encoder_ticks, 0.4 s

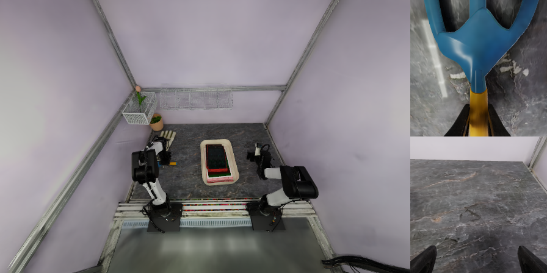R joints -3 89 20 43 0 -2, 378 -323 79, 90 -5 -43, -4 -100 4, 92. L joints 8 106 66 -50 -1 -81, 315 349 24, -2 -1 -100, 100 -2 -2, 17. Camera -110 62 879, 63 -1 -78, -1 -100 0
2016,3055,2281,2538,2050,2025,92,2141,3253,2800,1475,2039,1130,17

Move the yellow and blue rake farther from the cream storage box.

2016,3055,2281,2538,2050,2025,92,2141,3253,2800,1475,2037,1130,57
